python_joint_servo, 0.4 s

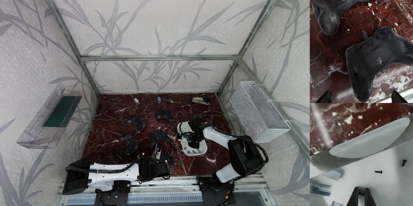R joints 19 93 48 -42 -6 -56, 240 -198 17, 1 13 -99, 97 -26 -2, 7. L joints -82 76 46 -45 -25 -56, 105 59 91, 45 -17 -87, -38 -92 -1, 76. Camera -82 64 912, 62 -2 -79, -2 -100 0
right.servo_j([0.330, 1.625, 0.833, -0.732, -0.113, -0.975])
right.gripper.move(0.007)
left.servo_j([-1.423, 1.319, 0.800, -0.784, -0.445, -0.976])
left.gripper.move(0.076)

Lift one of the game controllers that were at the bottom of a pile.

right.servo_j([0.328, 1.619, 0.835, -0.721, -0.106, -0.973])
right.gripper.move(0.022)
